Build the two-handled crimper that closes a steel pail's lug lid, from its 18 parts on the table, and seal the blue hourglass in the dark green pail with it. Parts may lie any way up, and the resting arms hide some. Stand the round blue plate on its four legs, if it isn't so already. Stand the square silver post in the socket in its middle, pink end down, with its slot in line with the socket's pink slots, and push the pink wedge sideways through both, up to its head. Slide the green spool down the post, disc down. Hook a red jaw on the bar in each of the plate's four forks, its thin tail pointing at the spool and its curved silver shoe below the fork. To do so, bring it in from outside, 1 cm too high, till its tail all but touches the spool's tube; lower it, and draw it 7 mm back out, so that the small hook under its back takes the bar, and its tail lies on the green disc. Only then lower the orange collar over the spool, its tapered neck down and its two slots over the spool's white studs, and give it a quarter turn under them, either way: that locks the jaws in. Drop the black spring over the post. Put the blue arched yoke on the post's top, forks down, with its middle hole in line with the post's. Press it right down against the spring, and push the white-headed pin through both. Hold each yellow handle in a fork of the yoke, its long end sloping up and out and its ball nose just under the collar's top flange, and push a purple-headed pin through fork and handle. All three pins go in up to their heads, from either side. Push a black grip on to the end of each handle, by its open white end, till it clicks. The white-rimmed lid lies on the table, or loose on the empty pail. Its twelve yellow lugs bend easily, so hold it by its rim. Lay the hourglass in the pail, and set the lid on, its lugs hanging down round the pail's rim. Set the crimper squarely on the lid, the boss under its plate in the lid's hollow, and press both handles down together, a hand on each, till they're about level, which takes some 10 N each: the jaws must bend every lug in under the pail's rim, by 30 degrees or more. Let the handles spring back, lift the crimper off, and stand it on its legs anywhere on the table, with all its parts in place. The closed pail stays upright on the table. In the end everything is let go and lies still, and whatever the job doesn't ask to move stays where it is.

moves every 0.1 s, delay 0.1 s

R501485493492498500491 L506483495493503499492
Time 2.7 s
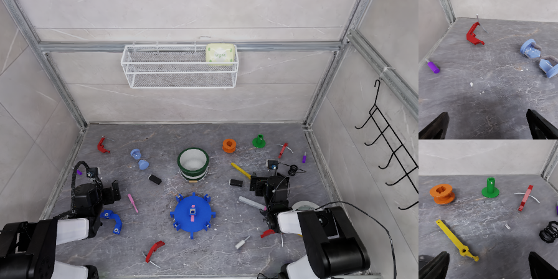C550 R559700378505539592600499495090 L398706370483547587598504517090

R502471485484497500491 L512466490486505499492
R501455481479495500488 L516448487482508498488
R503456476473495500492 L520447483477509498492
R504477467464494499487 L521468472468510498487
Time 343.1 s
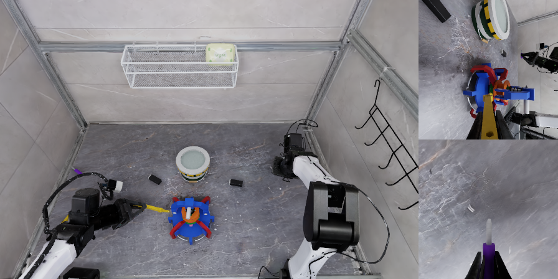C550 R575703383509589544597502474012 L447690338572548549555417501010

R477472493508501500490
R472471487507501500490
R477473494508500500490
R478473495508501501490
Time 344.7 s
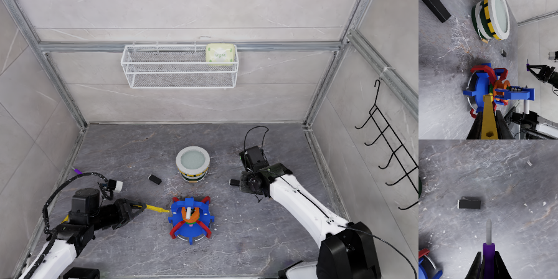C550 R540690359503589545599504486012 L447690338572548549555417501010

R475467495509504503490
R467464491509502504490
R473467496509502504490
R477468495509504505490
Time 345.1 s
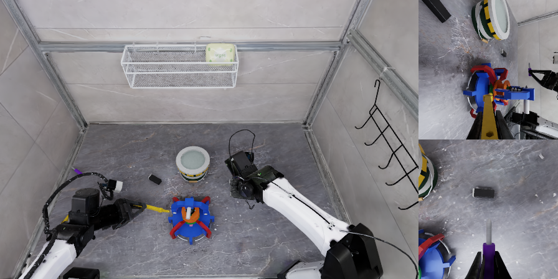C550 R531686353502589545599504489012 L447690338572548549555417501010

R474468493509504504490
R466465489509502505490
R473469495509502505490
R476472496508504505490
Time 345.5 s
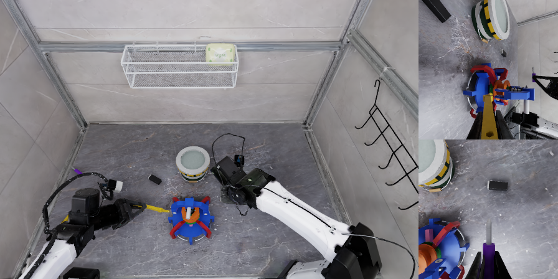C550 R524682348500589546600504491012 L447690338572548549555417501010

R474474493507504504490
R465471489507503504490
R472475494507503505490
R475476494506504505490
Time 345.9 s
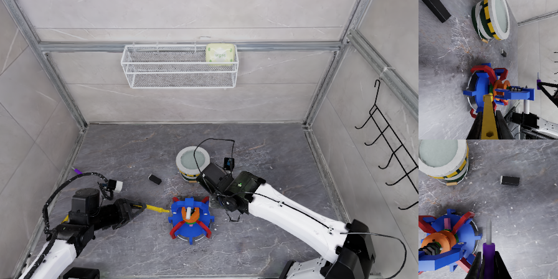C550 R513677341497588548600506494012 L447690338572548549555417501010

R473475492506503504490
R464472488506502505490
R471476492506502505490
R475477493506503505490
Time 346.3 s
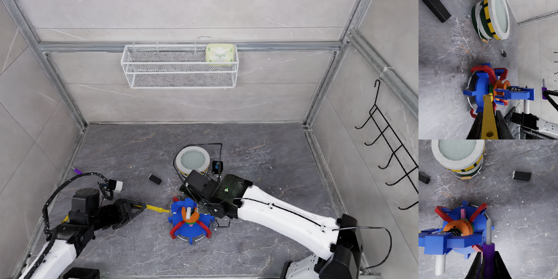C550 R505674335496587548600507497012 L447690338572548549555417501010

R473476491506503504490
R464472487506502505490
R471477491506502505490
R474478491505503505490
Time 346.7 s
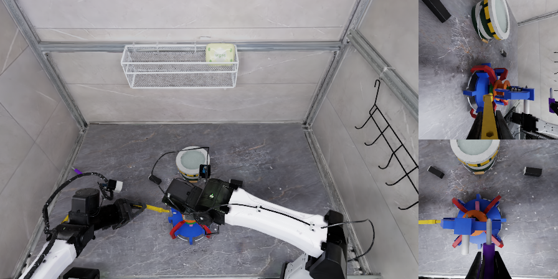C550 R496670330494587549600508499012 L447690338572548549555417501010

R473477490505503504490
R464473487506502505490
R472478490505501505490
R474484489505502504490
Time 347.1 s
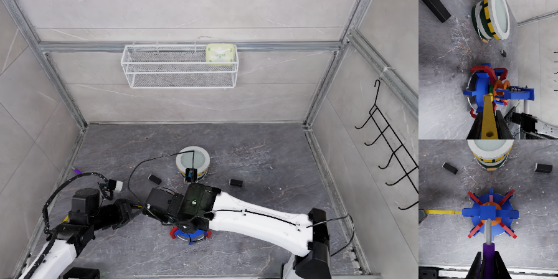C550 R486666324492587549600509501012 L447690338572548549555417501010

R473488488505502503490
R465488487505501504490
R471504490504501503490
R483519499503502501490
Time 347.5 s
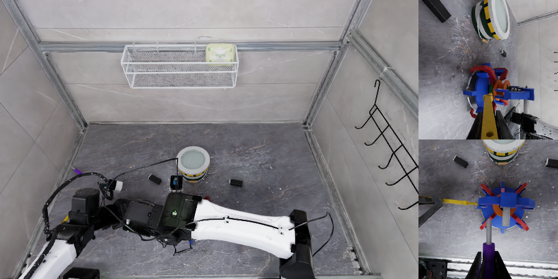C550 R478666318492587549600508503012 L447690338572548549555417501010

R490529505503503500490
R489521506503503502490
R486522507503502504490
R484525508503502504490
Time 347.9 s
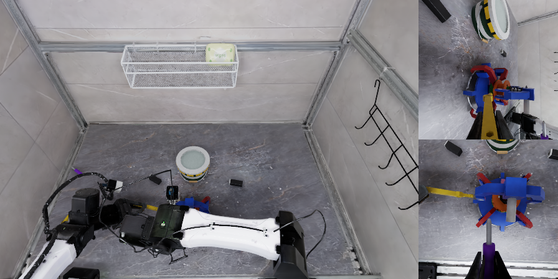C550 R477676316497588548600502503012 L447690338572548549555417501010

R486531508503502503490
R485523508503502504490
R485519508503502505490
R485514508503502505490
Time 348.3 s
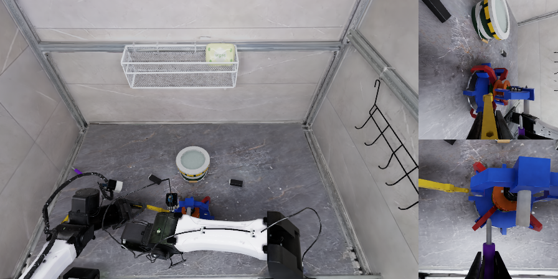C550 R477686316501588548600498503012 L447690338572548549555417501010

R486514507502502505490
R487513507502502504490
R489511507502502504490
R489508507502502504490
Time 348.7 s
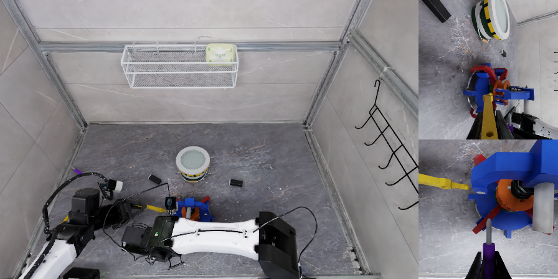C550 R476692317501588548600497503012 L447690338572548549555417501010

R490507507502502504490
R490506507502502504490
R491507506502502504490
R491507506502502503490
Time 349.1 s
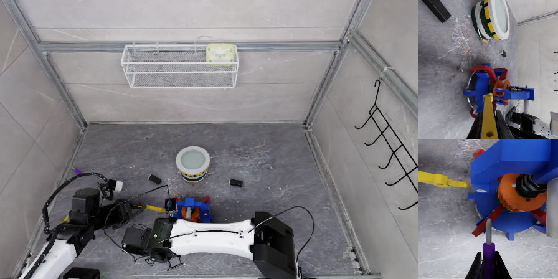C550 R475695317502588548600497502012 L447690338572548549555417501010

R491504506502502504490
R491501506502502504490
R491498506502502504490
R491497506502502504490
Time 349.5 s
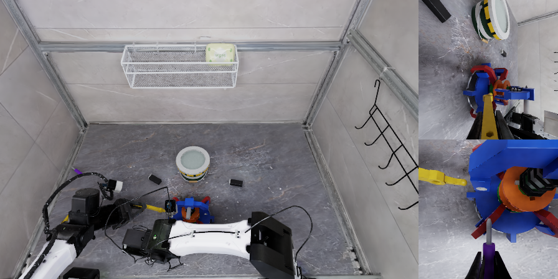C550 R475697317502588548600496502012 L447690338572548549555417501010

R491497506502502504490
R491497506502502504490
R492496505502501504490
R493495504502501504490
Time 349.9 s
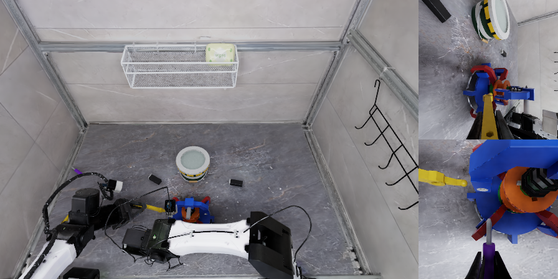C550 R475698318502588548600497502012 L447690338572548549555417501010

R494494503501501503490
R496495503
R498496502
hold
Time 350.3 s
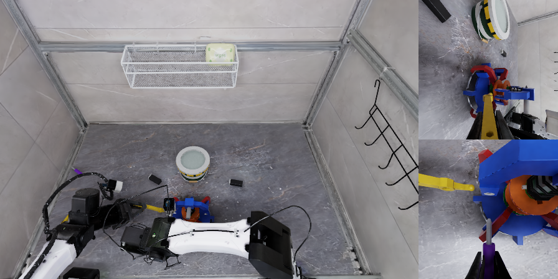C550 R473697318499588548600501501012 L447690338572548549555417501010

R502501500
R502501500
R502501500
R502501500
hold
R502501500
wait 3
L506499501501502500491
L511499502502504499491
L510499502502504499491
L509498503502502499491
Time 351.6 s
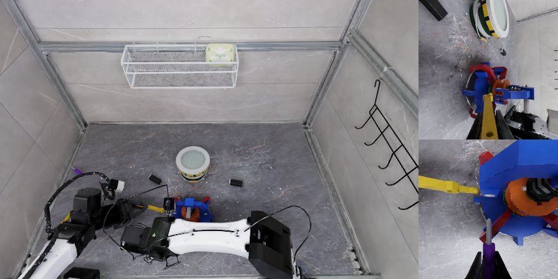C550 R473697319499587548600501500012 L448690338573548548555417500010

L509497503
L510498502502502499491
L509500502
L509501502
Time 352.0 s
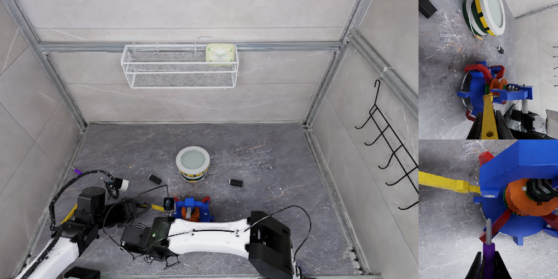C550 R473697319499587548600501500012 L451690339575547547555416497010

L509500501
L506500501
L503501502
L501501502
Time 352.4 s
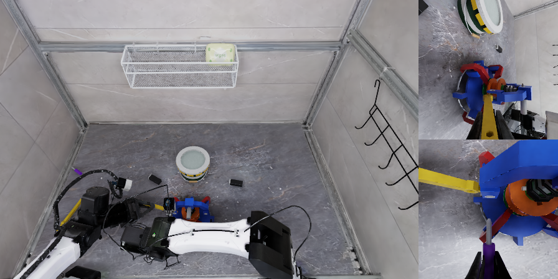C550 R473697319499587548600501500012 L454689339575547546554416496010

L500502501
L500502501
hold
hold
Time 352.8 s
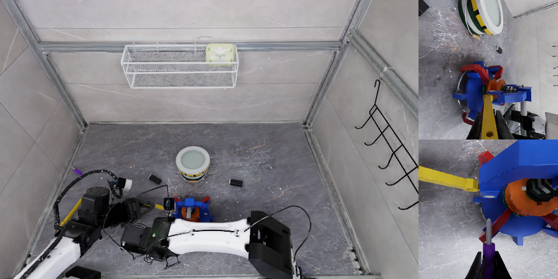C550 R473697319499587548600501500012 L454689339575547547554416497010

hold
hold
hold
L502500500
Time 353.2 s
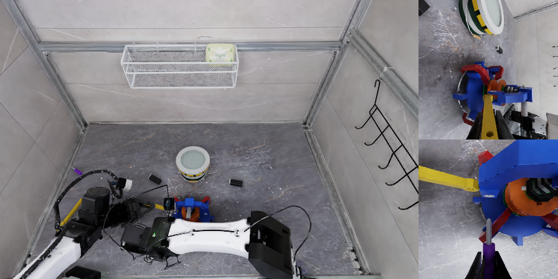C550 R473697319499587548600501500012 L454690339575547547554416497010

L504500499
L506500499
L506500499
L504500500
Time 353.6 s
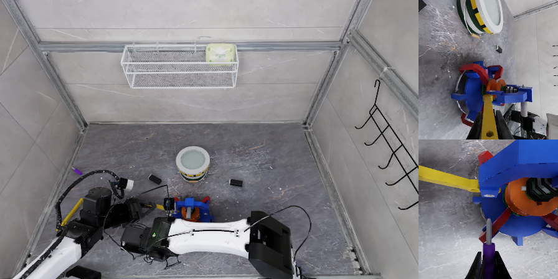C550 R473697319499587548600501500012 L455690339575547547554416496010

hold
hold
hold
hold
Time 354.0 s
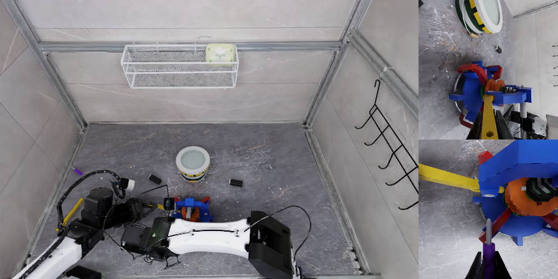C550 R473697319499587548600501500012 L456690339575546547554416496010

L503500499
L506500499
L506500499
L506500500
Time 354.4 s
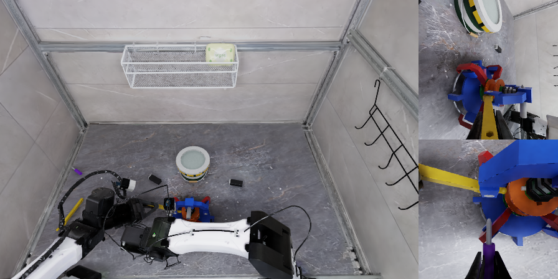C550 R473697319499587548600501500012 L457690339575547547554416496010

L506501500
L505500500
L502500500
hold
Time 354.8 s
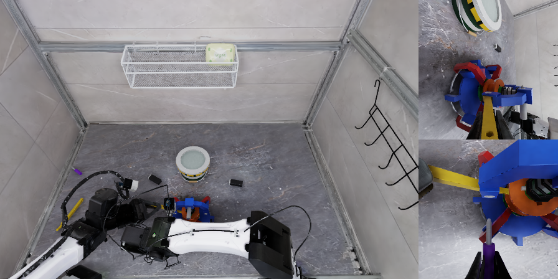C550 R473697319499587548600501500012 L459690338575547547555416496010

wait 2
R500501504501500500490
R499501507502501500490
R499501507
R498501508
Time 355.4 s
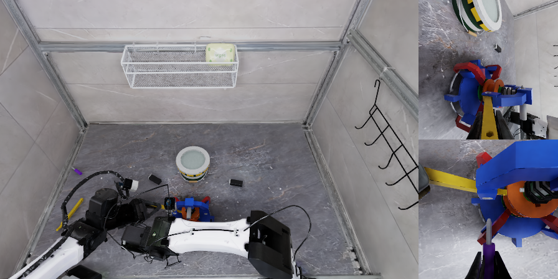C550 R473697319501587549600500499012 L459690338575547547554416497010

R497499509502500500490
R497498509
R496498509
R494496509
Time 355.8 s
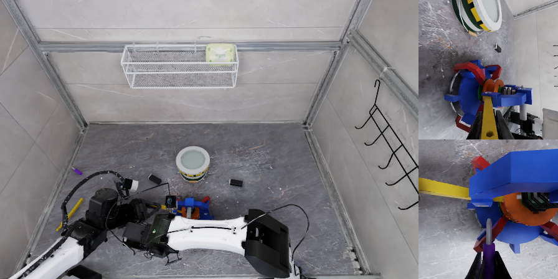C550 R474698322503587549600498498012 L459690338575547547554416497010

R494496508502499502490
R493496506502499502490
R493495504502499503490
R493495503501499503490
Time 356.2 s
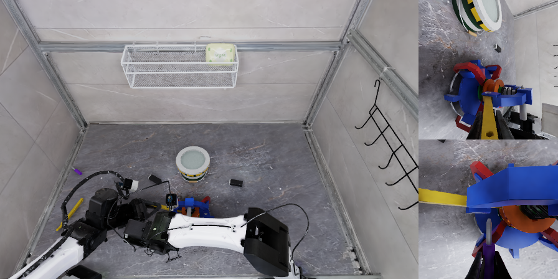C550 R475699323503587550600497498012 L459690338575547547554416497010

R493495502501499503490
R493495502501499503490
R494496502
R495496501
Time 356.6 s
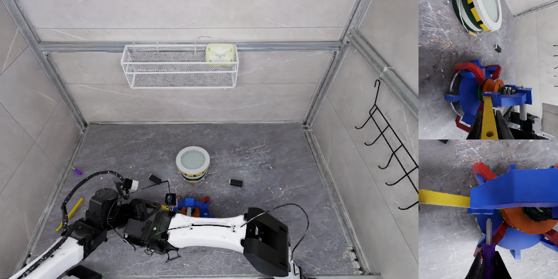C550 R474699324502587550600498499012 L459690338575547547554416497010

R496496501
R497496501
R498497501
R499498500
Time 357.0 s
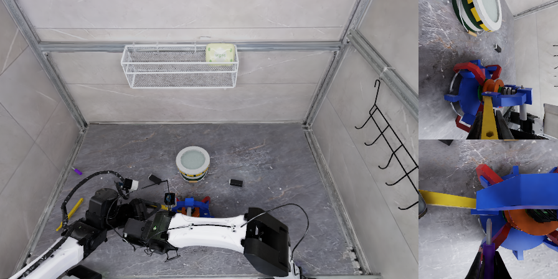C550 R473698324501586550600499499012 L459690338575547547554416497010

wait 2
R500499498
R500498496
R500498498
R500498501
R501499501
hold
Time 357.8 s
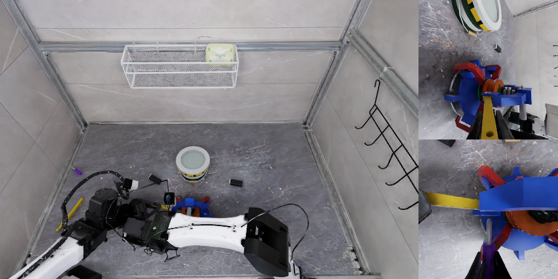C550 R472698324500586551600500499012 L459690338575547547554416497010

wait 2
R501499502
R501499505
R501499507
R501500507
R500500507
R500500507
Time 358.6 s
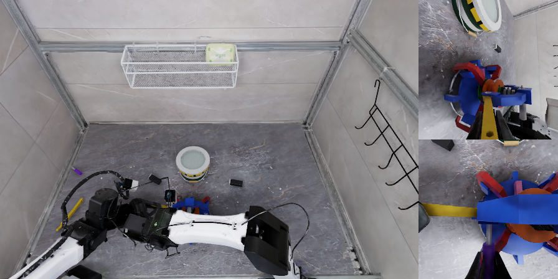C550 R473697326501586551600500499012 L459690338575547547554416497010

R500501505
R500501503
hold
hold
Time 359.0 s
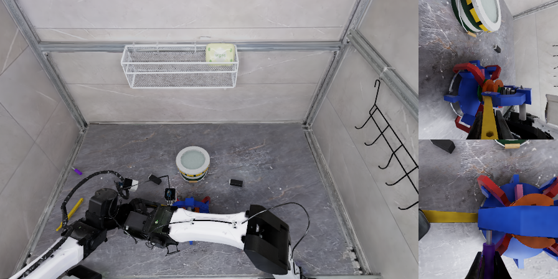C550 R473697328500586551600500499012 L459690339575546547554416496010

R500501504
R500501507
R500501510
R500502511500502500490
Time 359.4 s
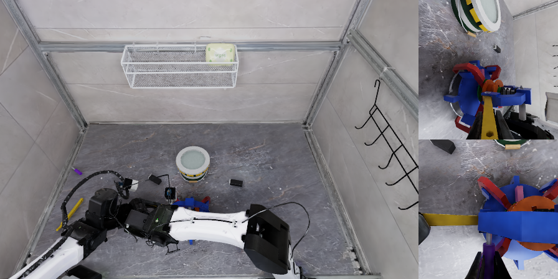C550 R473697329500586551600500500012 L459690339575546547554416496011

R500502508
R500502508
R500502508
R500502507
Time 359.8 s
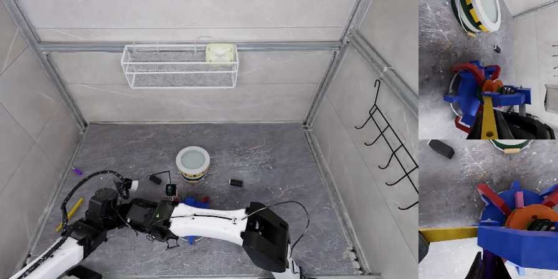C550 R473697331500586551600501498012 L459689339575546547554416496010

R500502505
R500502503
R500502503
R500502502
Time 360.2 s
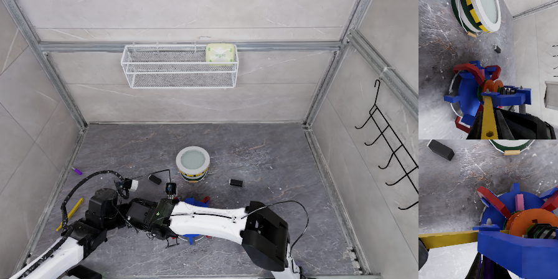C550 R472697332500586550600501498012 L459690339575546547554416496010

R500502502
R501502502
R501502502
R501502502
R500502502
R500502502
R501501502
R501501502
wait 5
R501501501500501500514 L501500499500501500514
R501501501500500500510 L501500499500501500511
R501501500500500500508 L501500500500500500508
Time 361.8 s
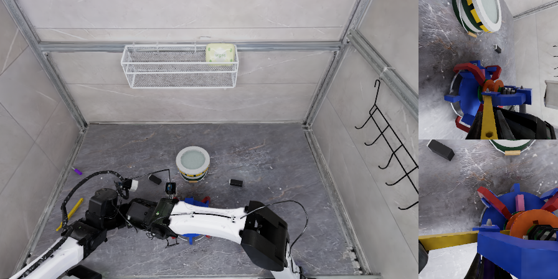C550 R473697334501586551600501497018 L459690338575547547554416497017

R498500492 L500499503
R499500488498498499500 L499499504
R499500489498498499500 L499498504
R500491484498498499500 L487492497
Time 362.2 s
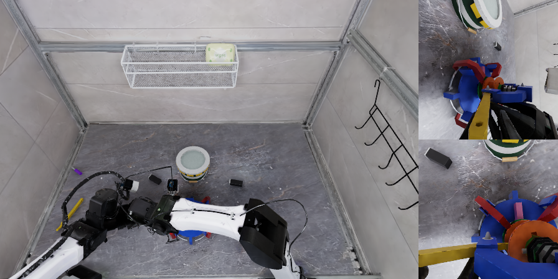C550 R473698336501586552600501496023 L459690338576547545554416497021

R500484482 L477487491
R500483486 L478487490
R498477489 L480489487
R498475491500501503500 L484492485497503501500
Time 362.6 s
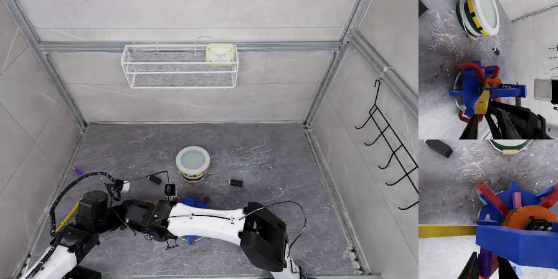C550 R473697331503586551600497499023 L454687337574545550554416496021

R498473491500501504500 L483489486497502500500
R499474491500501504500 L487486487
R500478494500502504500 L494488489500503500500
R499476495500502505500 L498492492500503500500
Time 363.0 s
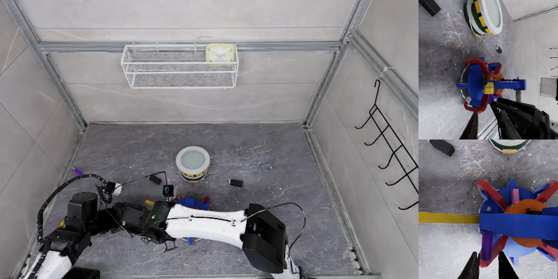C550 R473694328504586550600496500023 L448685333573547549555416499021

R498475495500502505500 L500494495
R497474494501501505500 L500493498
R498474493501501505500 L500492500
R499475493501501505500 L500491501
